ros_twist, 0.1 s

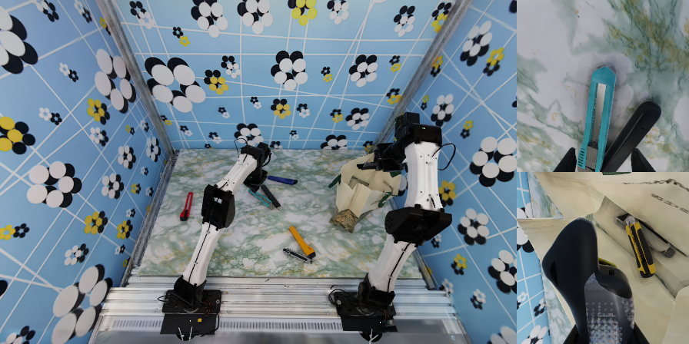R 421 -384 277, 37 -3 -93, -93 -7 -36, 31. L 455 84 74, 8 -5 -100, 84 -53 10, 42. Camera -120 71 885, 64 0 -77, 1 -100 0

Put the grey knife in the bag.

right_twist: {linear: {x: 0.001, y: 0.009, z: -0.198}, angular: {x: -0.11, y: 0.54, z: 0.33}}
right_gripper: {position: 0.018}
left_twist: {linear: {x: 0.014, y: -0.001, z: -0.111}, angular: {x: 0.10, y: 0.15, z: -0.28}}
left_gripper: {position: 0.043}
